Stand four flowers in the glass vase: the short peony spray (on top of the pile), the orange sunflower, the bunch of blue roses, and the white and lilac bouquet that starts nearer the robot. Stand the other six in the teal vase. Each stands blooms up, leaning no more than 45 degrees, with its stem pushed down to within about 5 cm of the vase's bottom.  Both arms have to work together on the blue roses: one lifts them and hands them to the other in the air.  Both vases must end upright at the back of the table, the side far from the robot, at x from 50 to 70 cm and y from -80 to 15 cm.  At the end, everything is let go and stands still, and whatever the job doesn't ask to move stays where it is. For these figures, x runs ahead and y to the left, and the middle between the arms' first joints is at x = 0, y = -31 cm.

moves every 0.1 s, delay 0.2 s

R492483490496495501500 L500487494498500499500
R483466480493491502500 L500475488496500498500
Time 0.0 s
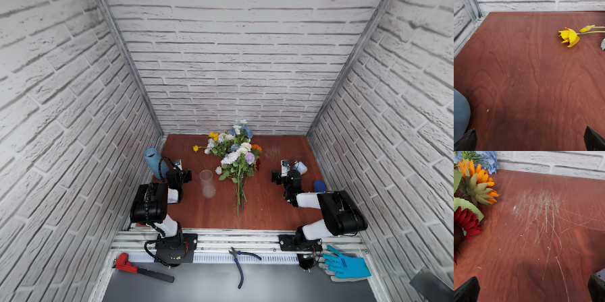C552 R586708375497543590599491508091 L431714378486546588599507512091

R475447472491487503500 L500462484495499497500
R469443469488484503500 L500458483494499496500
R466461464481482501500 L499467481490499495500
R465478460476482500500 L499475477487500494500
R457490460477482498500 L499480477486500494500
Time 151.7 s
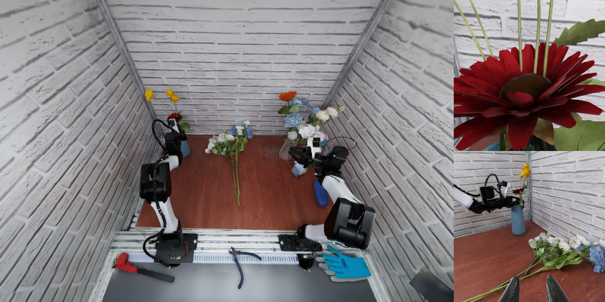C552 R580650368411502546546501589020 L429666425488500599599494512014

L535479455489505504500
L547481462481507506500
L551492466473507508500
L553504468465507510500
L553507468462507511500
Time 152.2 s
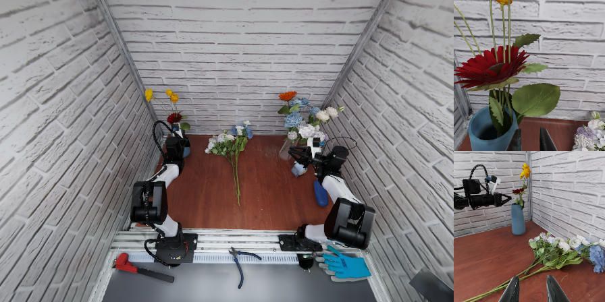C552 R580650368411502546546501589020 L442659408494510599600499506014

L553513466461506510500
L552518465461505508500
L550535473463503502500
L549553483464500497500
L549570492465498491500
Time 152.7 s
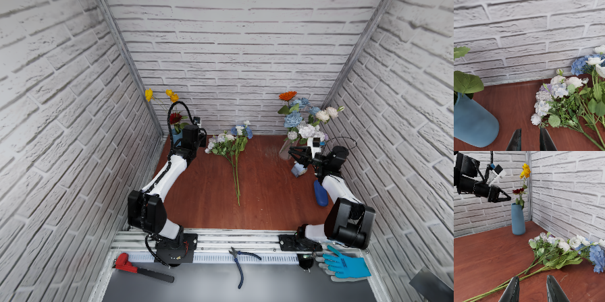C552 R580650368411502546546501589020 L468656400505545589599509490014

L551571498469496486500
L552560502474495482500
L554550504478495480500
L558544507480495478500
L561544508480495477500
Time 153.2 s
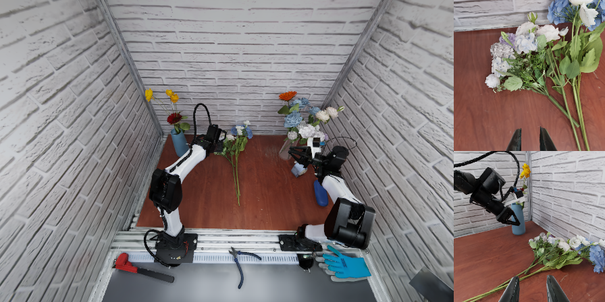C552 R580650368411502546546501589020 L490683400511575565599496488014

L554545508482496480500
L547545507484496483500
L532541506489497488500
L524535509494497491500
L515517507498498493500
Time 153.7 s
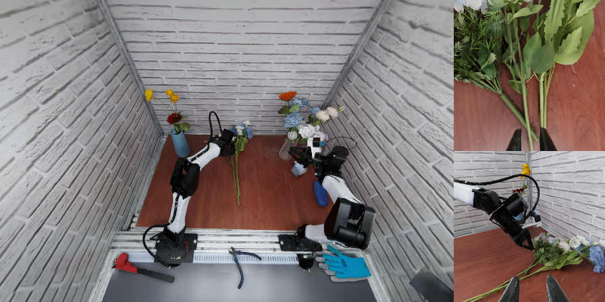C552 R580650368411502546546501589020 L510705404525585547597474495014

L510503506500499494500
L508493504501499495500
L506492503501499496500
L504493501
L504494500
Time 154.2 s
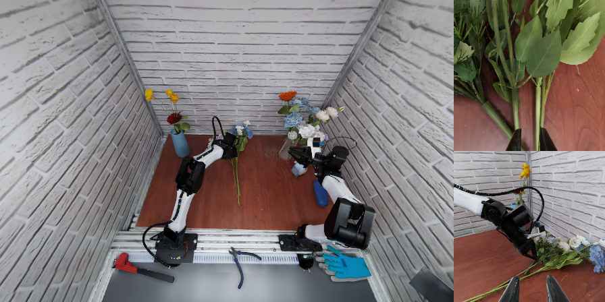C552 R580650368411502546546501589020 L513713405528585545595470498014

L503495500
L503495500
L502495501
L502495501
L500497500
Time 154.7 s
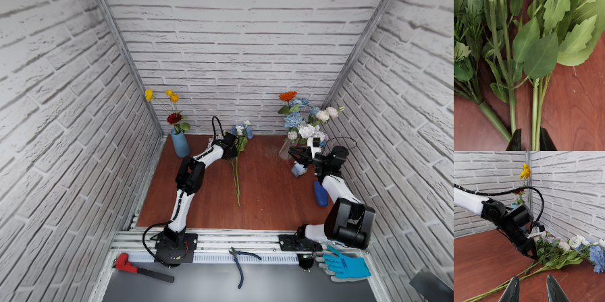C552 R580650368411502546546501589020 L514712406529584545595468499014

hold
hold
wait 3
R487510492490505497500
R474521483481509493500
R464528475473513489500
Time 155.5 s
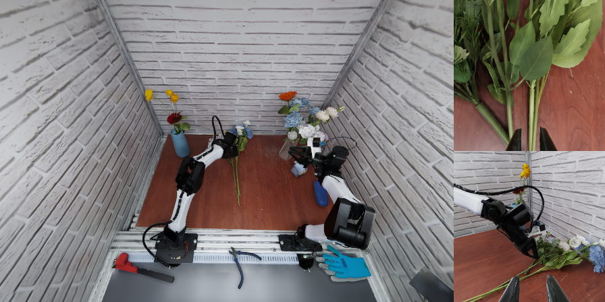C552 R580651368412502547547502588020 L515711406530584545594467499014

R461537472468514487500
R465548475462517487500
R468553477460519486500
R470551477460520486500
R473547476461522485500
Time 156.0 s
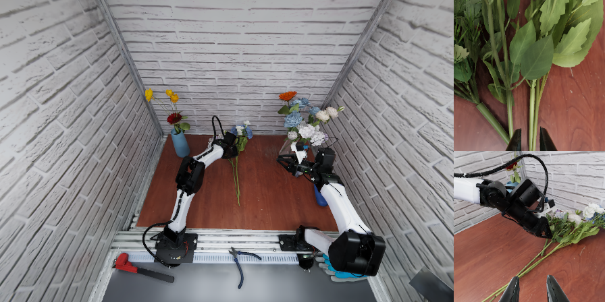C552 R563658358419526552558520579020 L515712406530584545594467499014

R474543476462524485500
R473540476463525484500
R474538478464526484500
R476539480464526484500
R478538480465526484500
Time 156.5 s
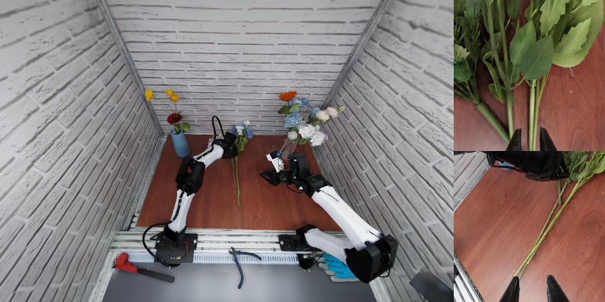C552 R545673345435563542574539555020 L515712406530584545594467499014

R477536478467526485500
R475534477469524486500
R475534476470522487500
R479534480475519489500
R482535484480516491500
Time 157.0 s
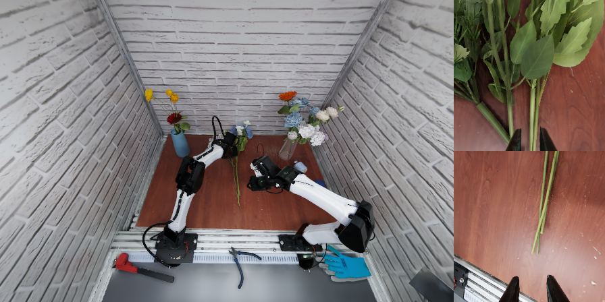C552 R531688336457588521590539519020 L515712406530584545594467499014

R489537490487511494500
R491538495493508497500
R494526499497505499500
R495518498
R495508500
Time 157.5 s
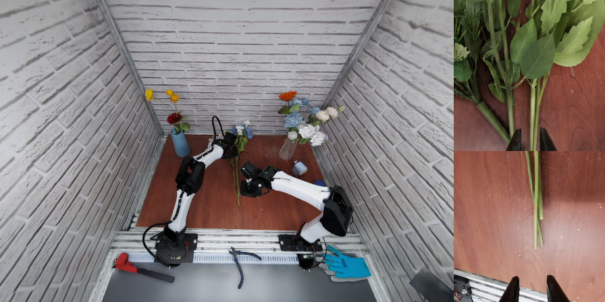C552 R525701331468595507595532497020 L514712406530584545595467499014

R497506499
R499506498
R500507497
R501507497
R501505498
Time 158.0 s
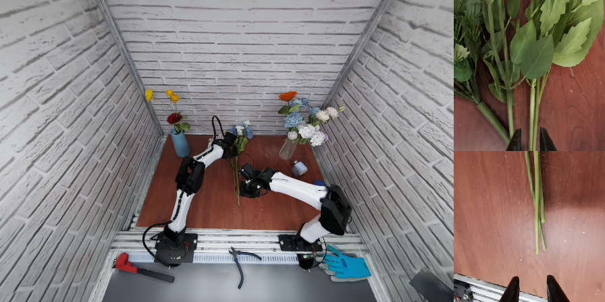C552 R524703332467594508594533495020 L514711406530584545594467499014

R501503499
hold
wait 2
R498514503
R496527506
R493537506
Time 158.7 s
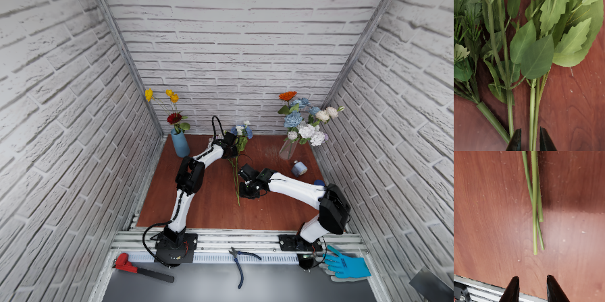C552 R524705331468595507595532495020 L514711406530584545594467499014

R489536507
R487525508502500502500
R486516509503499503500
R489509507503499503500
R492507506502500503500
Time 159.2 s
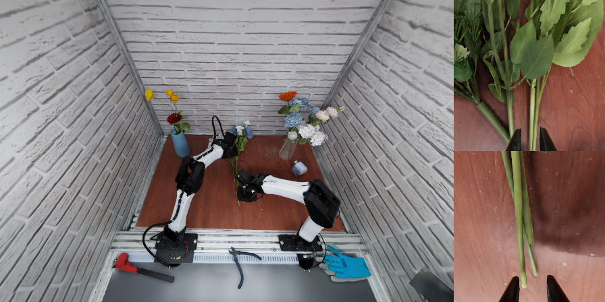C552 R523718332471596505596529495020 L514711406530584545594467499014

R495505503
R496504502
R497502501
R498501501
R498501500500500500480
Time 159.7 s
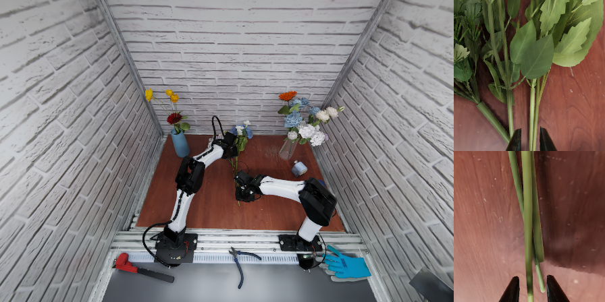C552 R521721333469595507595531495020 L514711406530584545594467499014

R499501500500500500480
R499500500500500500494
hold
hold
hold
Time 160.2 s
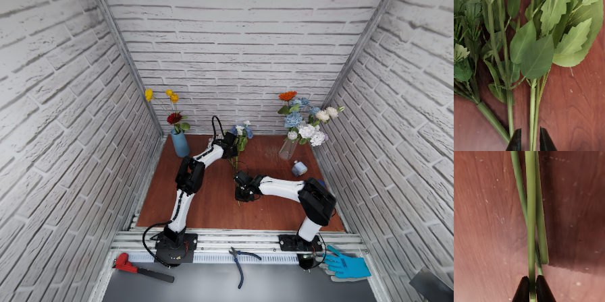C552 R520721333469595507595532495005 L514711406530584545594467499014

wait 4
R502494500498499500497
R503487500497499500497
R510485500496498500497
R517484500496496500497
R525487499497494501497
R529487498498493502497
R531493496499492502497
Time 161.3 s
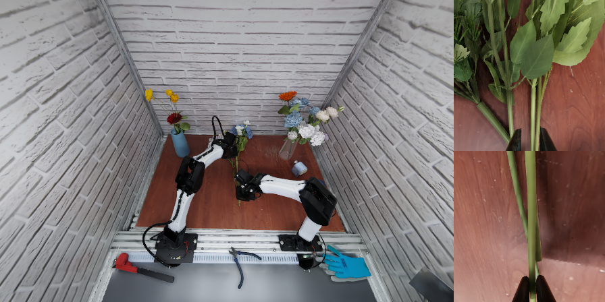C552 R523720334470595505595530497005 L514711406530584545594467499014

R530498496500492501497
R528502497501492501497
R525504498501493502497
R521506498502494502497
R517507499502495503497
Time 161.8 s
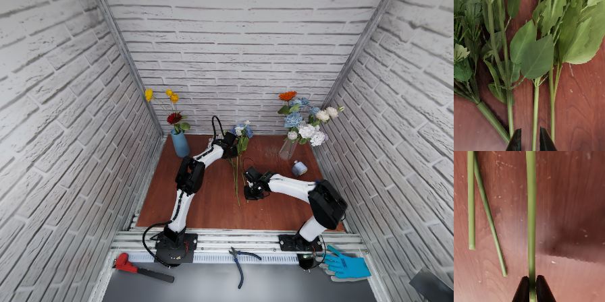C552 R534719334471596502596529505004 L514711406530584545594467499014

R511508499502496503497
R507508499503497504497
R503504499502498504497
R501499499501498503497
R501497498
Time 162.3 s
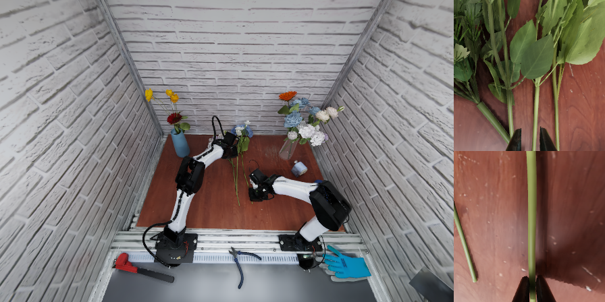C552 R539724334470595504595529510004 L514711406530584545594467499014

R501497498
R501497498
R501497498
R501497499
R500497499
R500497499
R500497500
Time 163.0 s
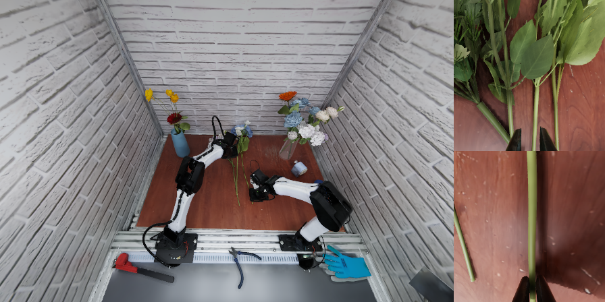C552 R540724333469595504594531511004 L514711406530584545594467499014

R499498500
hold
hold
R500499502
R500499502
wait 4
L510504500499503508500
L519507500498506515500
L521514503498506514500
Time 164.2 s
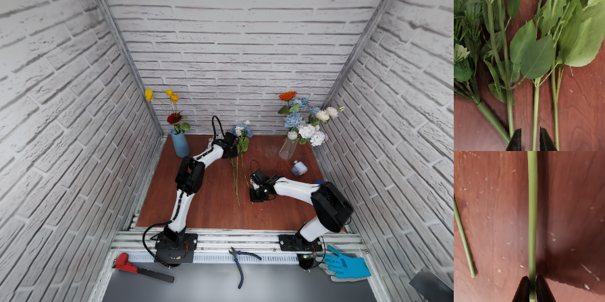C552 R540724333468595503594531512004 L514711406530584545595468498014

L513530501496504511500
L499547500493501509500
L496551507494499507500
L498542512497499505500
L500533513498499503500
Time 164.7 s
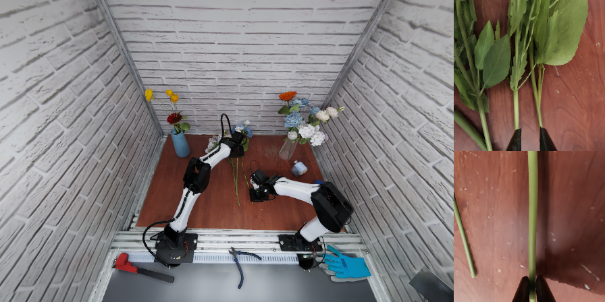C552 R540724333468595503594531512004 L523713406525586544597476491014

L500523512
L500518511
L499517508
L498518507
L499523508
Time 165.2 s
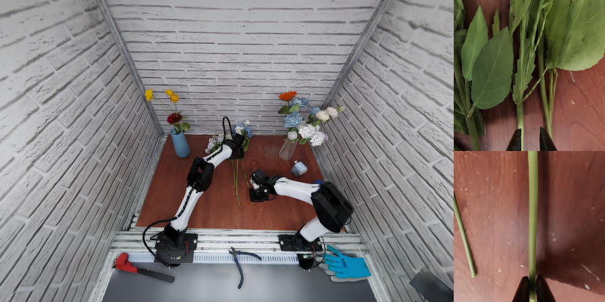C552 R540724333468595503594531512004 L523720409524588542597478492014

L501528510
L500526510
L499522507
L497516505
L497514505
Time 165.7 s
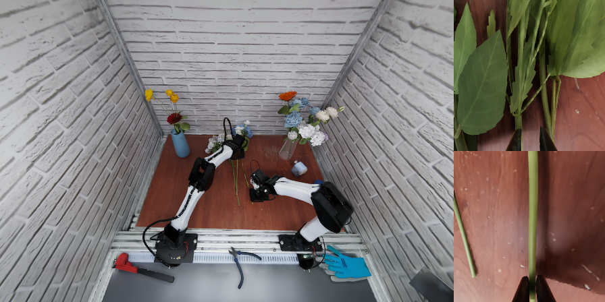C552 R540724333468595503594531512005 L524723411523588542597478492014

L498514505
L497514505
L497514504
L496513502
L495513501
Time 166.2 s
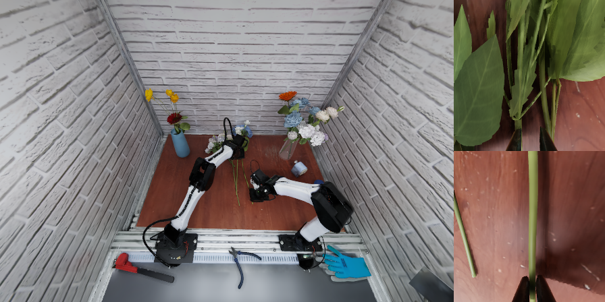C552 R540724333468595503594531512005 L525724411524587543597478492014

L495512500
L495512499
L495511499
L494511499
L494510499
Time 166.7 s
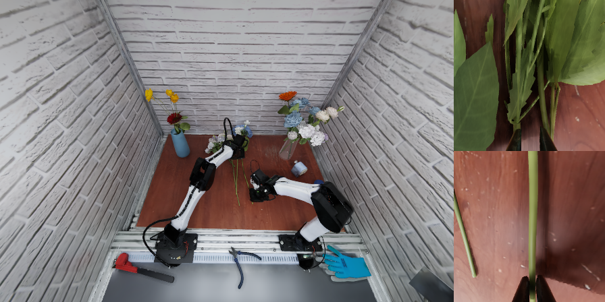C552 R540724333468595503594532512005 L525724412524587543597477491014

L495510499
L495510499
L495510498
L494510498
L494510498
L494510498
L494510498
L495503496
L496496495
L493494494498499502507
L489493493498499502507
L487494493498499502505
L484495493498498503500
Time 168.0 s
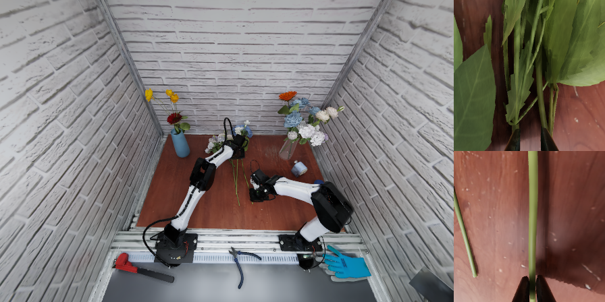C552 R539724333468595503594532512005 L526724412525587543597477491018

L484495494498498503500
L485494494498498503500
L485495494497498503500
L485495494497498504500
L485495494497498504500
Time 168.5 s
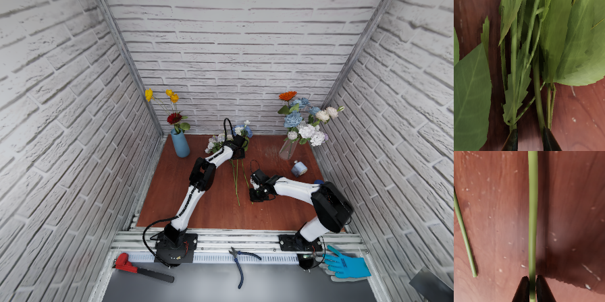C552 R539724333468595503594532512005 L526724412526586544597476491020

L485495494497498504500
L487495494497499503500
L491496494498499503500
L498497495
L503497496
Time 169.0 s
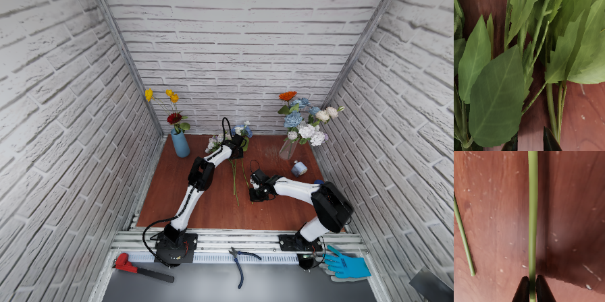C552 R539724333467595503594532512005 L522723412523587543597478493020

L506497497
L506497497
L507497497
L507497497
L507497498
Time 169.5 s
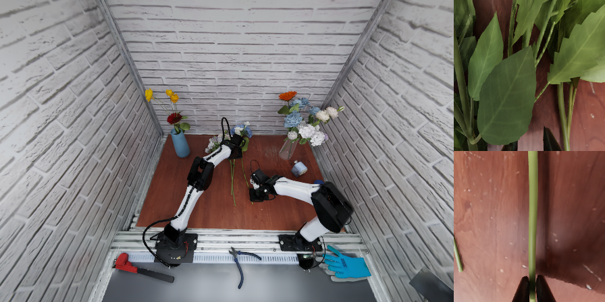C552 R539723333467594503594532512005 L520724412521588543598480494020

L506497498
L505497499
L504497500
L504497500
L504497501
L504497501
L504497501
L504497501
L504497501
L503497501
L503497501
L503497502
L502497502
L499489496
L496480490
L493470485
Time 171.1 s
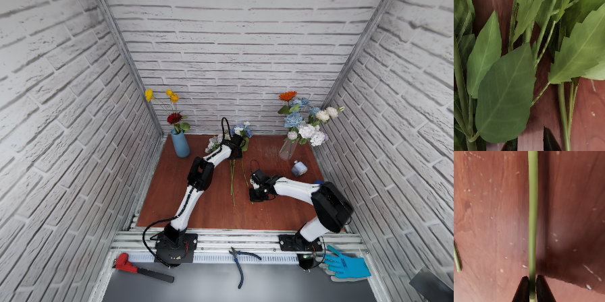C552 R539723333467594503594532512005 L520724411520588542598481494020

L494459487503500497500
L499464496505500496500
L501476501505500497500
L503491505504500498500
L502500504
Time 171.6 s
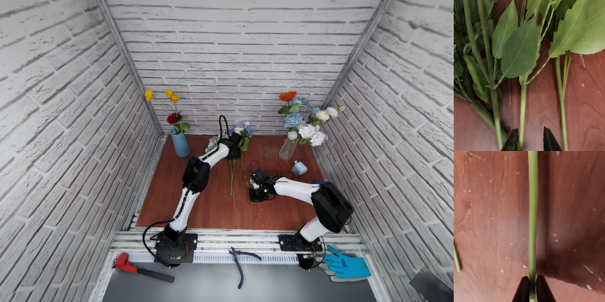C552 R539723333467594503594532511005 L517714405520589540598481494021

L502500504
L503499505
L504497506503500498500
L504495507503500498500
L503496506502500498500
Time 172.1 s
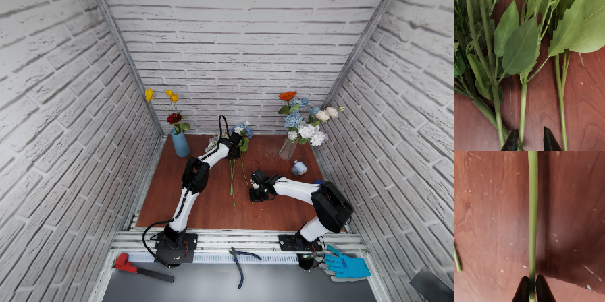C552 R539723333467594503594532511005 L517714404520589540598481494021

L502497504
L501497503
L501498502
L500498502
L500498502
